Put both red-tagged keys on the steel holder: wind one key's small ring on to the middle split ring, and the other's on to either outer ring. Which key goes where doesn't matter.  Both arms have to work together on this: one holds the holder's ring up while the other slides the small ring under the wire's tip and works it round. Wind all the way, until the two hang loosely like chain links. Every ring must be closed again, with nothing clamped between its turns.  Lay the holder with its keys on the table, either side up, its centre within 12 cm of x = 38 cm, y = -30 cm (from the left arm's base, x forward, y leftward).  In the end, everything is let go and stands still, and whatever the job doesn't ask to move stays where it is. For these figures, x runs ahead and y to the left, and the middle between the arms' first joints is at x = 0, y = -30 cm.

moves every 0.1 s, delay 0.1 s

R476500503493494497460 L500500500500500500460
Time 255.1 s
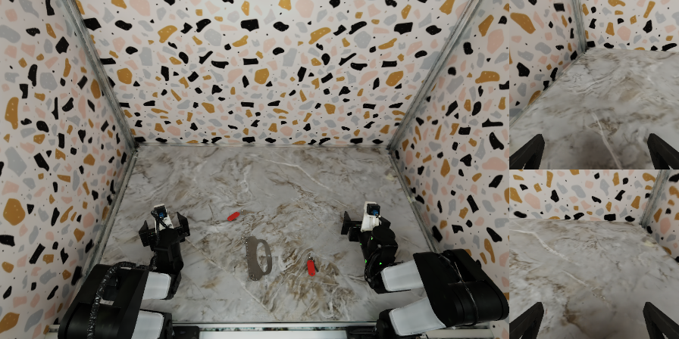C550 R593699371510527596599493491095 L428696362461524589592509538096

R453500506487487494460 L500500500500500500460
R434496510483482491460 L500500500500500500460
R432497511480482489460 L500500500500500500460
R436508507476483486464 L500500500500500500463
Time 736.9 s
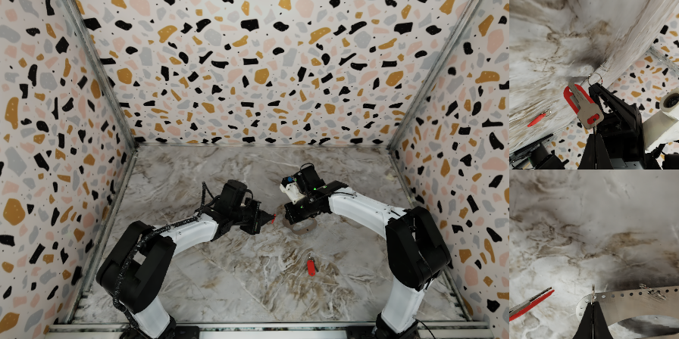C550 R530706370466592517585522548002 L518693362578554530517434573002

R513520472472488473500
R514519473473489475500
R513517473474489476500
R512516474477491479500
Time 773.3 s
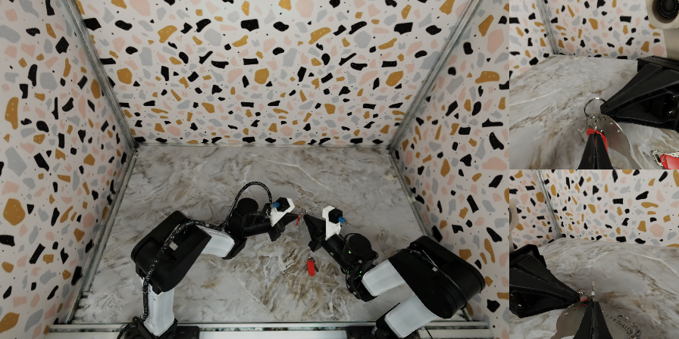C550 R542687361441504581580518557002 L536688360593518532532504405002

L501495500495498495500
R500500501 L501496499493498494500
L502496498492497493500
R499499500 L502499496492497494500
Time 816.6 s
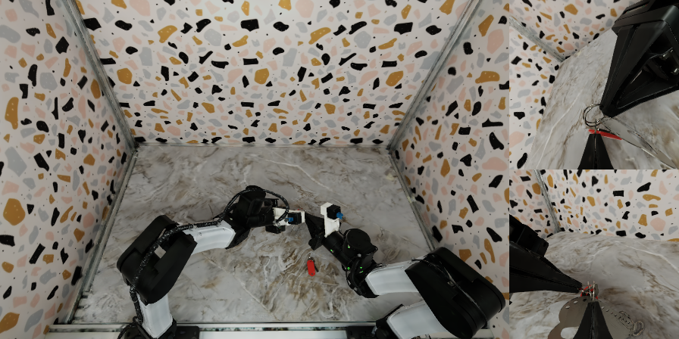C550 R542687361441510580580518557002 L536685362587535534507561421002

R498491504505501503500 L497496503
R498490504506501504500 L497495504
R498490504505501503500 L498493504
R498491504505501503500 L498492504
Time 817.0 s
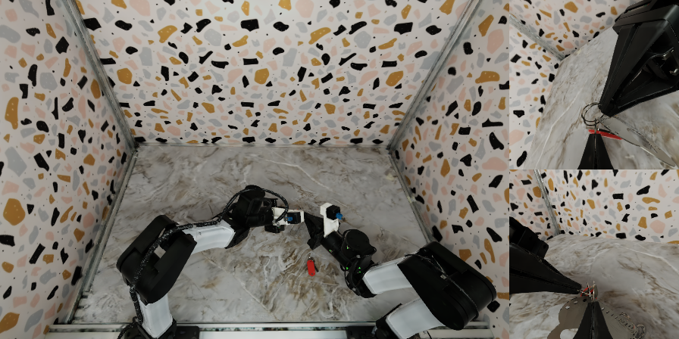C550 R541687362441507581580518557002 L535686363587536535507560420002

R499492503504501502500 L499490504
R499492503503500502500 L500490504
R499492503 L500490503
R499493503 L500490503
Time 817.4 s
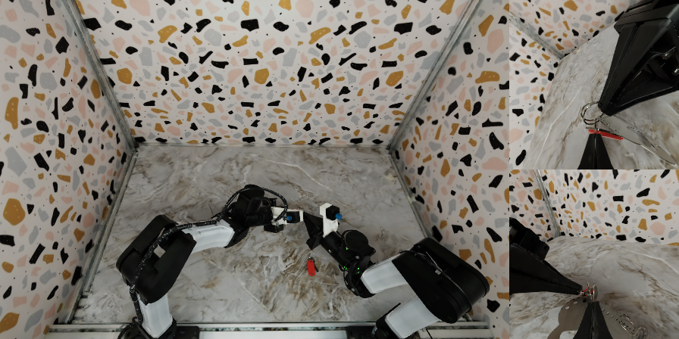C550 R541687362441507581580518557002 L535686363587536535507559420002

R500493503 L500490503
R499492503 L501490503
R500492503 L501490503
R500493503 L500490503
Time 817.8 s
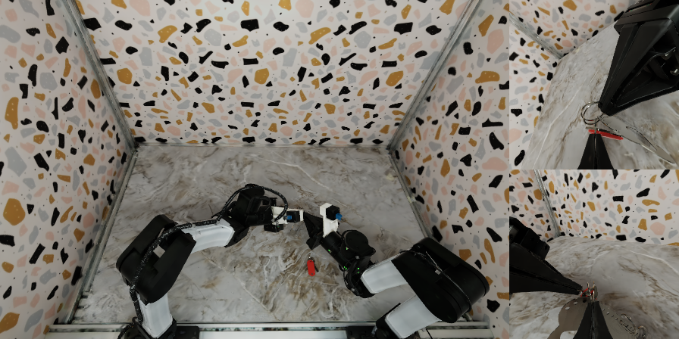C550 R541686362441506581580518557002 L535686363587537534507559419002

R500493503 L500491502
R499494502 L500492502
R500496501 L500493501
R500500500 L500493501
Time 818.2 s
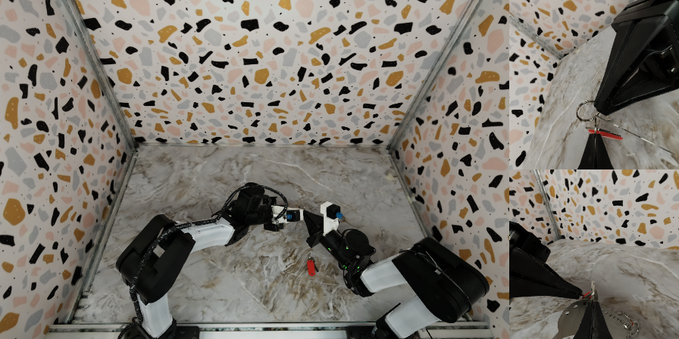C550 R540684363442504581580518557002 L535685364587536534506559420002

L501494501
L501495501
R501503500 L501497501
R501503500 L501497501
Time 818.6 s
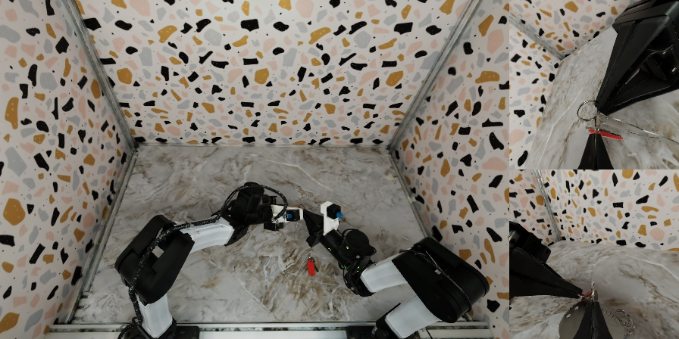C550 R540684363441503581580518557002 L535684364587536534507560420002

R500503500 L501497501
R500503499 L501497501
R500502500 L501497501
R500503500 L501497501
R500503500 L501497501
R500502500 L501497501
R501503500 L501497501
R500503499 L501498501
R500503499 L500498500
R500503499
R501503500
R501503500
R500503500
R500503499 L500498501
R500503499 L500498501
R500502500 L500498502
R500503499 L500497502
R500502500 L500497503
R501502500 L500496503
R500502500 L500496503
L500496504
L500496504
L500496504
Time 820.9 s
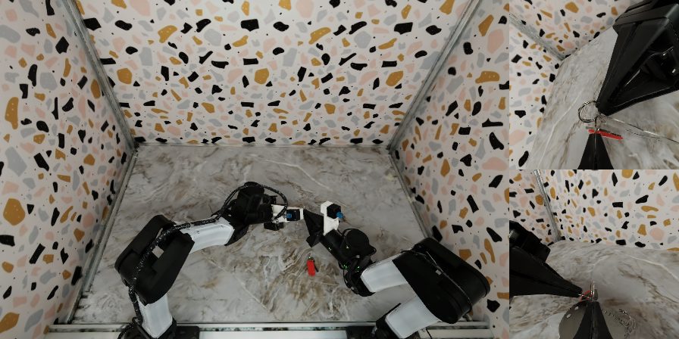C550 R541684363442503581580518557002 L535684364587536534506560420002

L500496504
L500496504
L499499502
R499498499 L499505498
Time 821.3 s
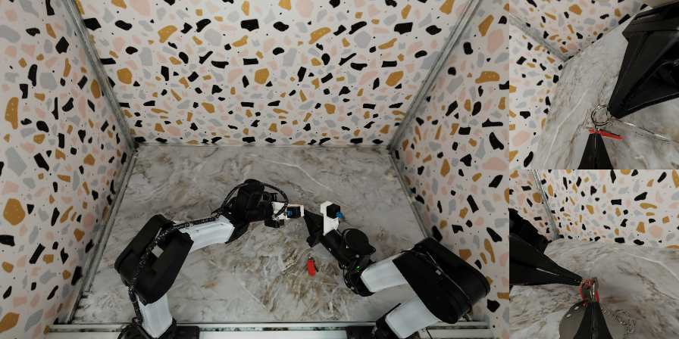C550 R541685363442505582581518556002 L535682365587534535507561421002

R499498499 L499505499
R499498499 L499504499
R499498499 L499504499
R499498499 L499504498
R499498499 L499504499
R499498499 L499504499
R499498499 L499504498
R499498499 L499504499
R499498499 L499504499
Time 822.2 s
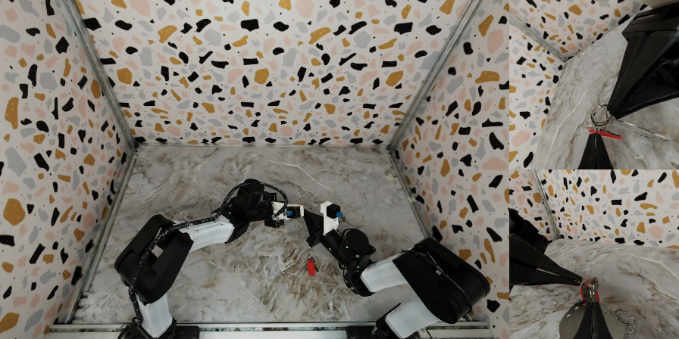C550 R541685363442505581581518556002 L535682365587534535507561421002

L499504499
L499504499
L500504499
L499504499
L499504499
L499504499
L500504499
L500504499
L500503499
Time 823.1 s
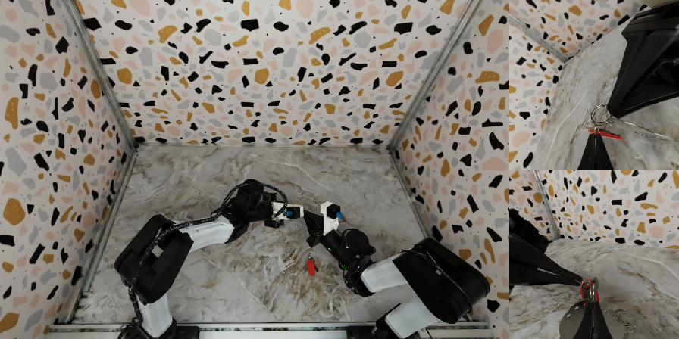C550 R541685363442505581581518556002 L535682365587534535507561421002

L500503499
L500503499
L500503500
L499504500501500502500
L499504500502501504500
L498505500505501506500
L498505500508502508500
L498504501511502511500
L498503501514503513500
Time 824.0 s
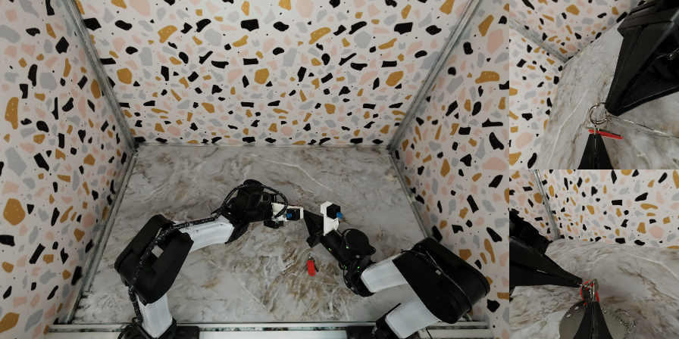C550 R541685363442505581580518557002 L534683365586536535503566425002

L499501501517504515500
L500496502519504515500
R502499502 L501495502520504516500
R502499502 L501494502520504516500
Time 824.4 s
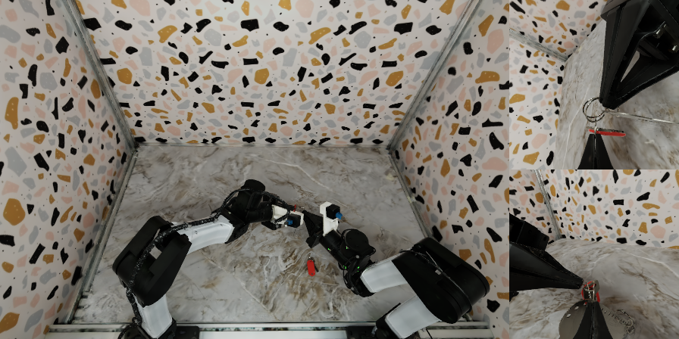C550 R540685363441505581580518557002 L534683365583541538492577436002

R502499502 L501494502520504516500
R502499502 L502493502520504516500
R502499502 L502493502519504515500
R502499501 L502493502517504514500
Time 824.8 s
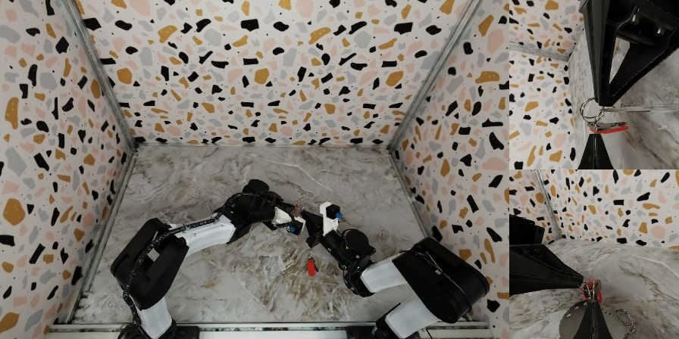C550 R540685363441504581580518557002 L534683366579544542478585452002

L502493501514503511500
L502493500512503509500
L503493500508502507500
L503493499506502505500
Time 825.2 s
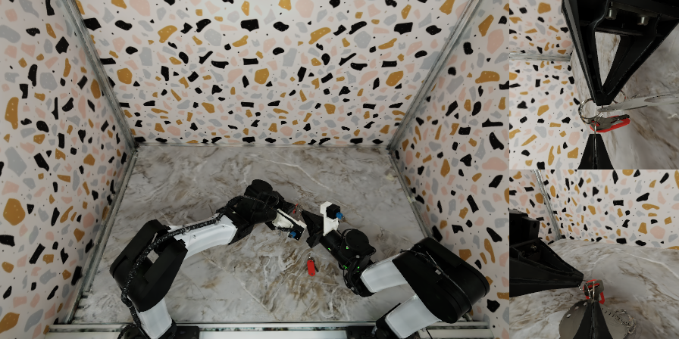C550 R540685363441504581580518557002 L534682366577545545470588463002

L503493499503501503500
L503494499502501502500
L503494499
L503494499
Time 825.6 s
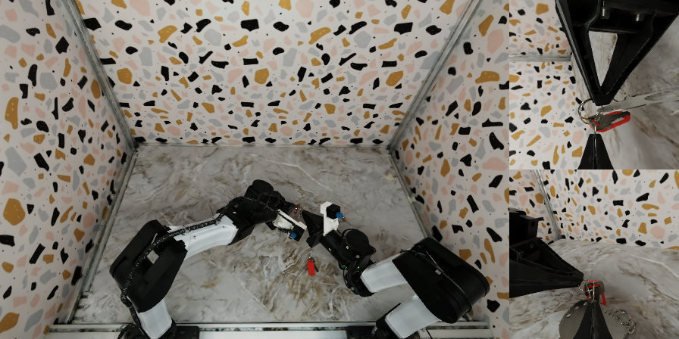C550 R540685363441504581580518557002 L534682366576546546469588464002

L503494499
L502494499
L502495499
L501495499
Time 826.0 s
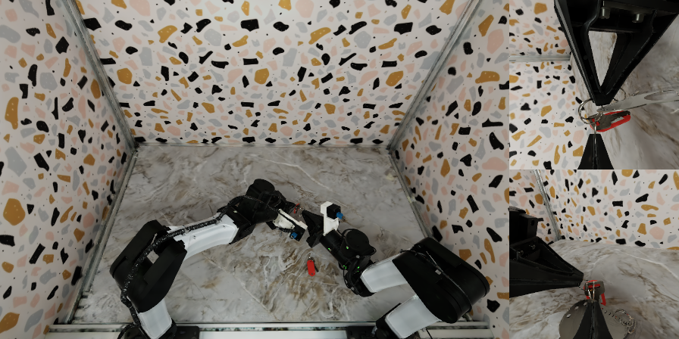C550 R541684363442504581580518557002 L534681366575547546467588465002

L501497499
L501497499
L501497499
L501498500
L501498500
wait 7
R500502500
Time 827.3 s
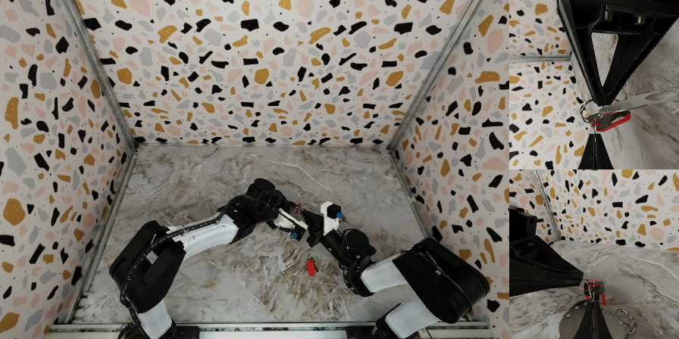C550 R541684363442504581580518557002 L534681366575547546467588465002

R500502500
R500502500
hold
hold
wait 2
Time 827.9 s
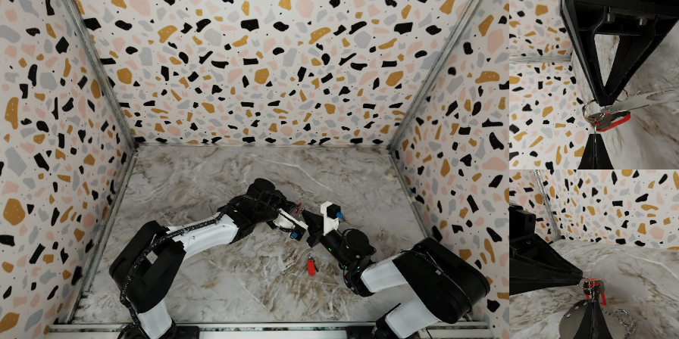C550 R541685363442504581580518557002 L534681366576547546467588465002

hold
R499500500499500501500 L499501500500499501500
R498500500499499502500 L497503500500499503500
R496500499497498504500 L495504500499498505500
R494500499496497506500 L492505500499496507500
R491500499494495508500 L489506500499495510500
R489500499493493510500 L486507499499494513500
R487500500492493511500 L484508500499493515500
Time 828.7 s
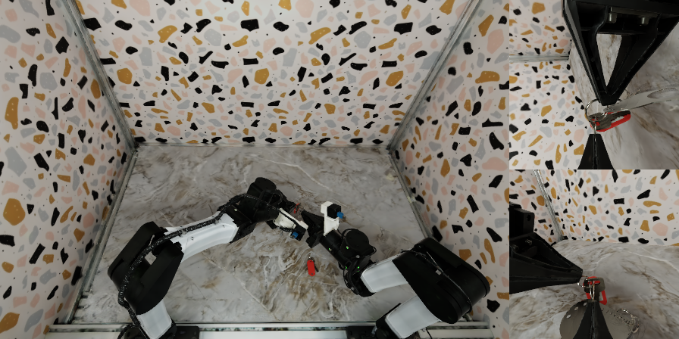C550 R540685362439504579578525558002 L534680365573551546463586464002

R485501501491492512500 L483508501499493516500
R484501502491492512500 L482507501499493516500
R484500502491492512500 L482506501498493516500
R488498502493493509500 L485505501499495512500
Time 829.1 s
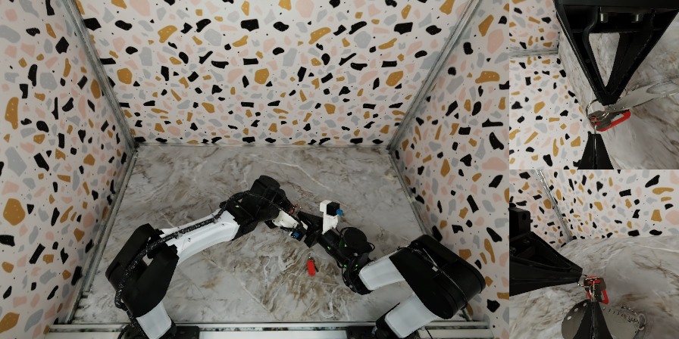C550 R536686362434505575571537560002 L531680365564559549455581461002

R489497502494494509500 L487504501499495511500
R489499502494494508500 L487504501499496511500
R489500502494494507500 L488504501499496511500
R490501503495495506500 L489504501499496510500
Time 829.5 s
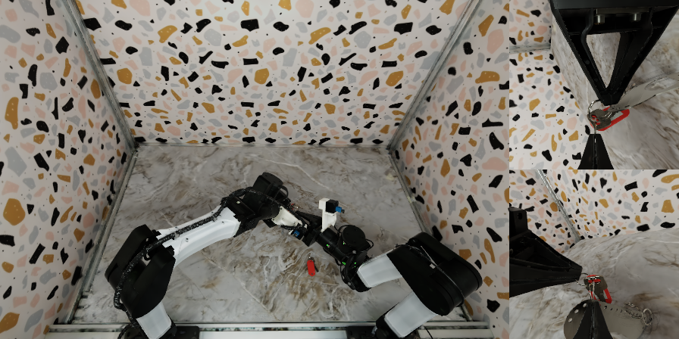C550 R534685362431504572565546560002 L529679365559564550451577459002

R492502502496496505500 L492504502500497508500
R493503503497497503500 L494504502501498506500
R495503503498498502500 L496504502501498505500
R496502503 L496504502501499504500
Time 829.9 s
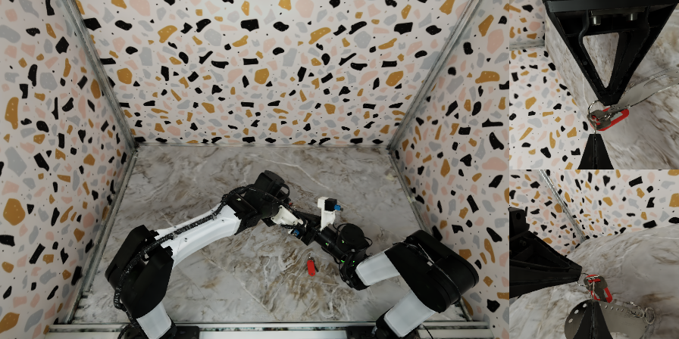C550 R533685362429503570562549561002 L528678365556566550449575458002

R497502503 L497503502501499503500
R497502503 L497504502501499503500
R497502502 L497503502501499503500
R498501501 L498503502
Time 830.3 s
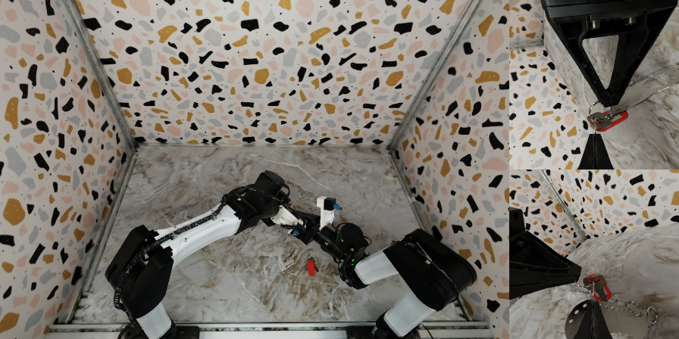C550 R532685363428504569561550561002 L527679365555566551448575458002

L499503501
L499503501
L499503501
L500503501
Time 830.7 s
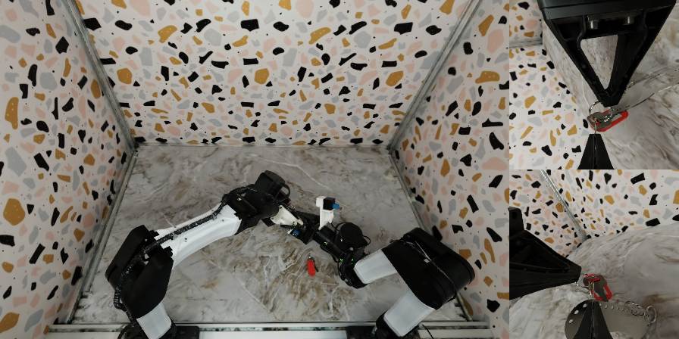C550 R532685363428504569561551561002 L527679365554567551447574459002

L500503501
L500502500
L500503500
L500502500
L500502500
L500502500
L500502500
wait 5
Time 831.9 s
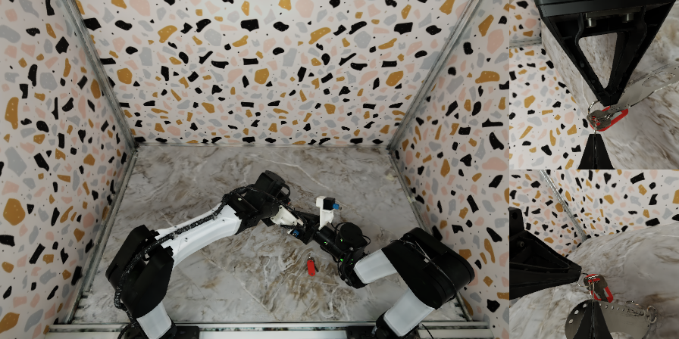C550 R532685363428504569561551561002 L527679366554567551447574459002

R499500499499500501500 L498502499499499501500
R498500499498499502500 L497503499498499503500
R497500498496497504500 L494505498497498505500
R495500498494496505500 L492506497496498507500
R492500497492494507500 L489506495496497509500
R490500496490492509500 L488506495495496511500
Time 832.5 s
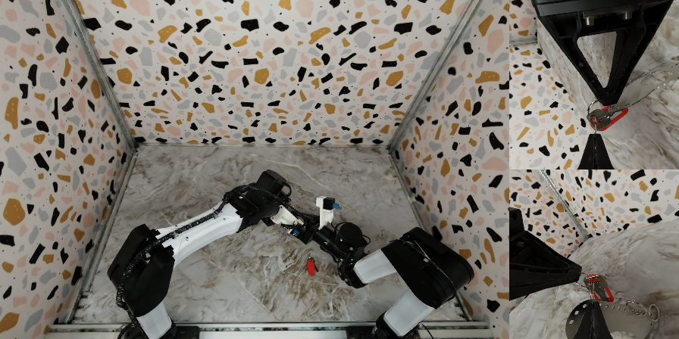C550 R531685363426504568558556560002 L526679366551570551445571457002

R488501495488491510500 L486506494494496512500
R488501495487490510500 L486507494493496513500
R487500494487490510500 L485506494493497513500
R487501494486490510500 L486505493492497513500
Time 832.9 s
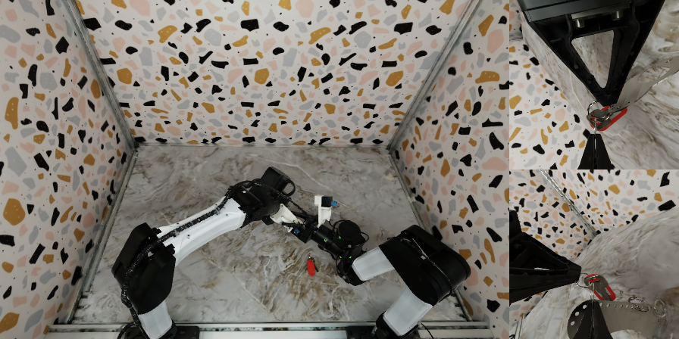C550 R528685362422503562548567557002 L524679365541577549439563452002

R487502494485489510500 L485506492492497512500
R488503494485489509500 L485507492491498512500
R488503494485489509500 L485507492491498511500
R488503493485489509500 L486506492490498511500
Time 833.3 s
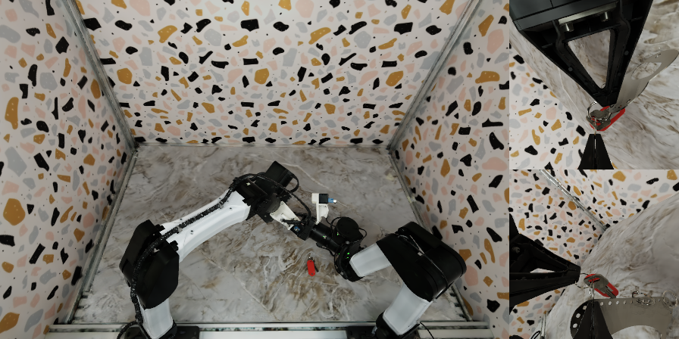C550 R525685362416502554535579550002 L521678365532584545434553447002

R488503494485490508500 L486506493490498510500
R489502494486491507500 L487505494491498509500
R491502495489493505500 L488504495492499507500
R492502496491493504500 L489504496493499506500
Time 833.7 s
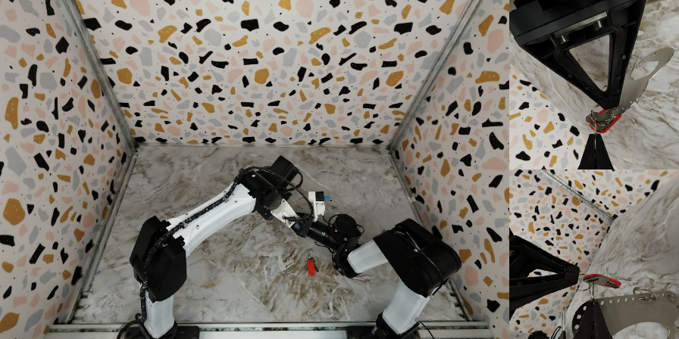C550 R523685361413501549526586544002 L520678365526588540431546444002

R494504497493495502500 L491504497494499504500
R495504497495496501500 L493504498495499503500
R496504497496497500500 L494504497496499502500
R497504497497497499500 L495503497497499501500
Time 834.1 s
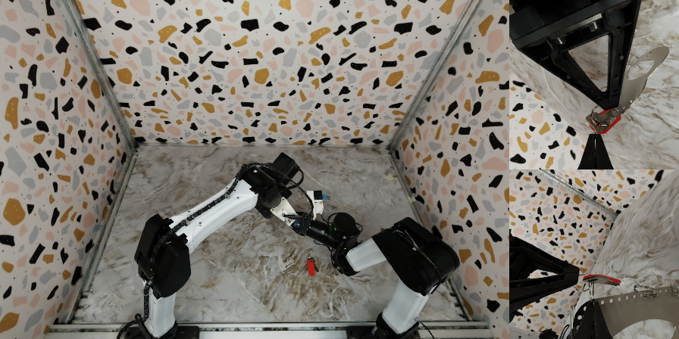C550 R522684361412501547523588541002 L520678365524589538430543443002

R497504497498497499500 L495504497497499501500
R497504497498497499500 L495504497
R498504498498498499500 L495503497
R498503498 L496503498
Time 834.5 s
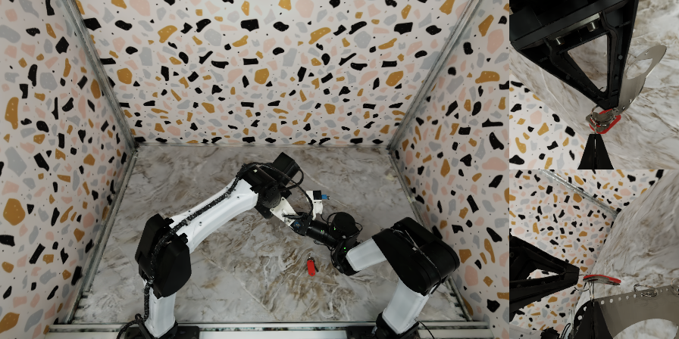C550 R521685361411502546522589540002 L519678365523590537430542442002

R499503499 L497502498
R500503499 L498502499
R500502500 L499501499
hold
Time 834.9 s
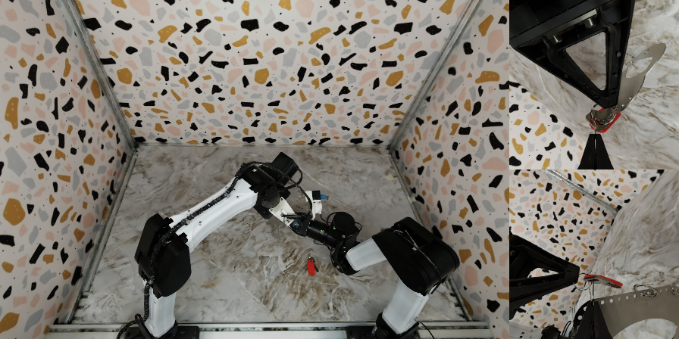C550 R521685361411502545522589540002 L518678365523590537430541441002

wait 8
R500501499499499501500 L499501499500501501500
R499501499498499501500 L498502498499501502500
R497501498496498502500 L496502497497502503500
R496499497494497503500 L495502496497503504500
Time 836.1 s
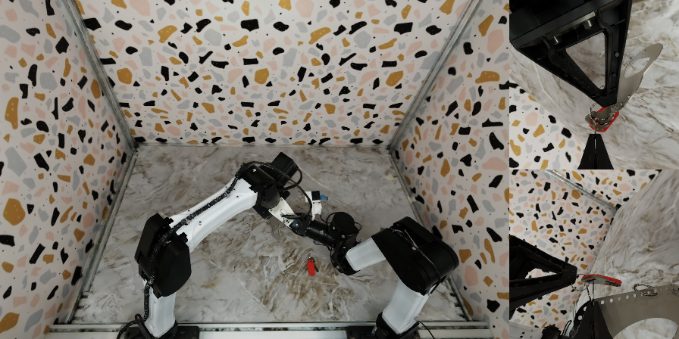C550 R521686360410503544522590538002 L518679364522591535430540440002

R495498497492496505500 L493502495495504505500
R493497496491495505500 L492500494494506506500
R492497496489494506500 L492500494493507506500
R491496495489493506500 L491500494492507506500
